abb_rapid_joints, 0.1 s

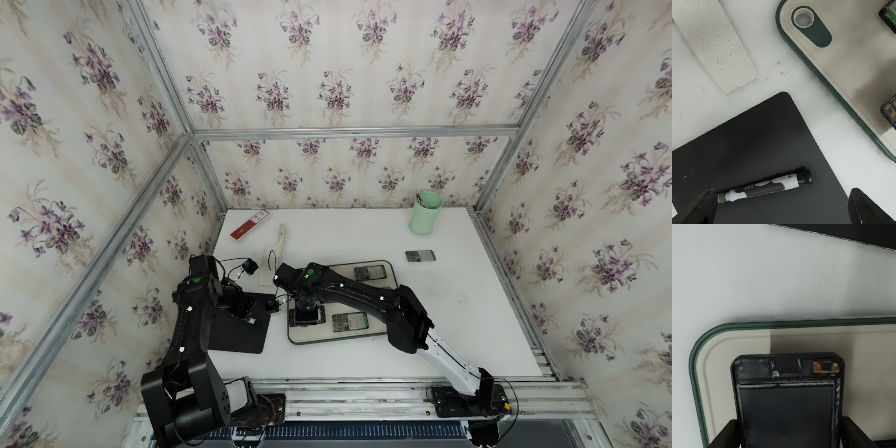R joints 61 142 131 -69 -4 -34, 243 159 59, 3 19 -98, 100 8 5, 57. L joints 19 74 53 -50 23 50, 274 326 128, 40 -28 -87, -58 -81 0, 78. Camera -123 60 899, 67 -2 -75, -4 -100 -1
T_ROB_R: MoveAbsJ [60.6,142.4,131.1,-68.5,-4.0,-33.9], vmax, fine, tool0;
T_ROB_R: g_MoveTo 56.7;
T_ROB_L: MoveAbsJ [18.6,74.1,52.6,-50.4,23.2,50.2], vmax, fine, tool0;
T_ROB_L: g_MoveTo 77.9;

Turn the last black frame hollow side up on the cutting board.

T_ROB_R: MoveAbsJ [60.3,144.1,131.9,-70.6,-5.8,-33.9], vmax, fine, tool0;
T_ROB_R: g_MoveTo 51.9;
T_ROB_L: MoveAbsJ [18.6,74.0,52.5,-50.5,23.5,50.1], vmax, fine, tool0;
